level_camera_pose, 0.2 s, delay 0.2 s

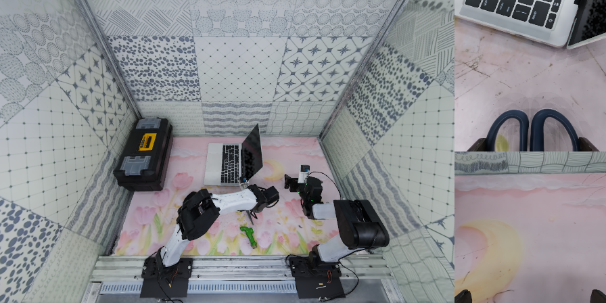R 352 830 501, -6 39 92, 100 5 4, 91. L 81 860 387, -20 83 51, 95 5 30, 67. Camera 907, 0 78 63, 100 0 0
R588707375494539592600505504091 L520715347480583551595505530067

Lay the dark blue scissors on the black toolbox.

L520711347482584552595502530060
